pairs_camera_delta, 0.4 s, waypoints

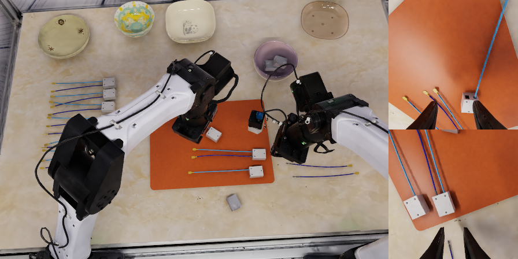R 202 45 844, -30 32 90, 35 -84 42, 26. L 5 1 858, 4 36 93, 48 -82 30, 42. Camera 853, -4 -37 -93

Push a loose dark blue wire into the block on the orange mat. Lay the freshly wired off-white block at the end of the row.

R: position x=+36 y=+15 z=-11 rotation rx=+5.4 ry=-11.0 rz=-4.1 grip=-1 | L: position x=+42 y=-8 z=+13 rotation rx=-0.3 ry=+1.7 rz=+5.5 grip=+1
